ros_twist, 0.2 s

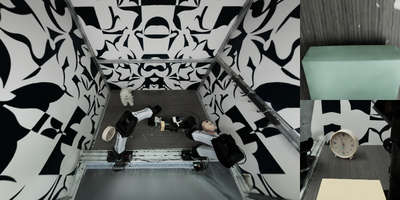R 181 -62 201, 1 100 0, 100 -1 -1, 46. L 276 40 24, 3 -2 -100, -100 2 -3, 50. Camera -120 66 893, 62 -1 -78, -1 -100 1

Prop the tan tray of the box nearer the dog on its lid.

right_twist: {linear: {x: 0.000, y: 0.000, z: 0.000}, angular: {x: 0.00, y: 0.00, z: 0.00}}
right_gripper: {position: 0.044}
left_twist: {linear: {x: 0.000, y: -0.003, z: 0.000}, angular: {x: 0.00, y: 0.00, z: 0.00}}
left_gripper: {position: 0.049}
